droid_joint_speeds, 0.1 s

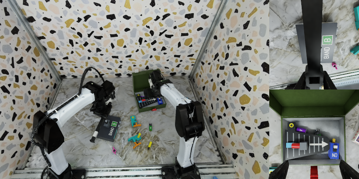R joints 15 112 90 -43 1 3, 458 -193 134, 44 8 -90, 19 -98 0, 92. L joints -34 107 97 -81 -1 -16, 285 117 165, -1 1 -100, -30 -95 -1, 27. Camera -119 -55 884, 64 -2 -77, -3 -100 0

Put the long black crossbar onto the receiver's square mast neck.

[0.00, 0.00, 0.00, 0.00, 0.00, 0.00, 0.00, -0.02, -0.01, -0.13, 0.13, 0.00, -0.01, 0.83]
